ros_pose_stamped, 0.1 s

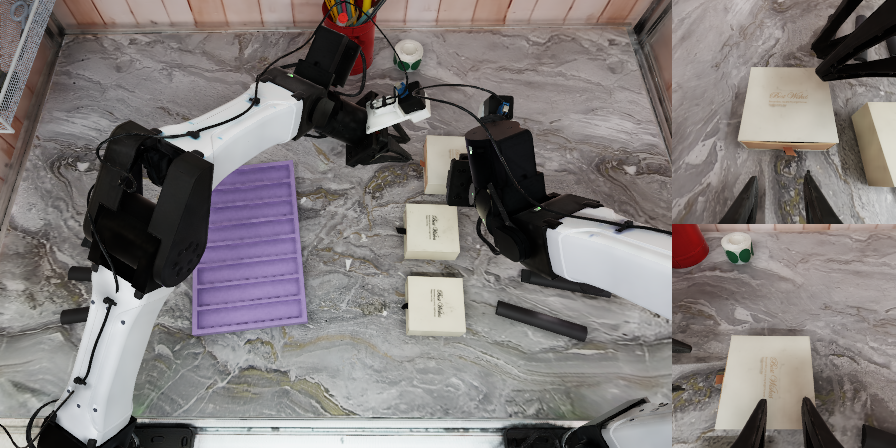R 396 -190 80, 76 -3 -65, -4 -100 0, 27. L 440 -89 59, -2 -81 -59, -100 2 0, 34. Camera 29 8 693, 40 1 -92, 0 -100 -1
right_pose: {position: {x: 0.3955, y: -0.1898, z: 0.0802}, orientation: {x: 0.909, y: -0.021, z: 0.416, w: 0.007}}
right_gripper: {position: 0.0268}
left_pose: {position: {x: 0.4402, y: -0.0890, z: 0.0588}, orientation: {x: 0.623, y: -0.636, z: 0.318, w: 0.326}}
left_gripper: {position: 0.0336}

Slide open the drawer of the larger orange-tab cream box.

right_pose: {position: {x: 0.3974, y: -0.1901, z: 0.0817}, orientation: {x: 0.908, y: -0.025, z: 0.418, w: 0.011}}
right_gripper: {position: 0.0260}
left_pose: {position: {x: 0.4347, y: -0.0938, z: 0.0576}, orientation: {x: 0.614, y: -0.639, z: 0.313, w: 0.343}}
left_gripper: {position: 0.0328}
